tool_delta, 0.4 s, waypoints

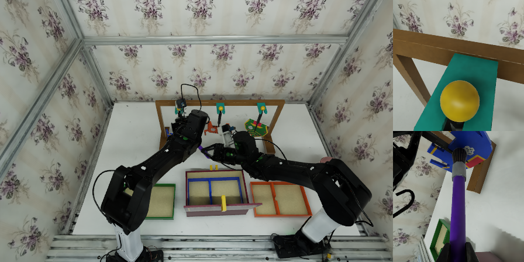R 33 729 461, -84 37 40, 50 81 30, 15. L -70 670 580, -31 38 87, 95 2 32, 12. Camera 891, 0 79 61, 100 0 0

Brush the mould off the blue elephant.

R503503500499501500485 L501502500498500500488
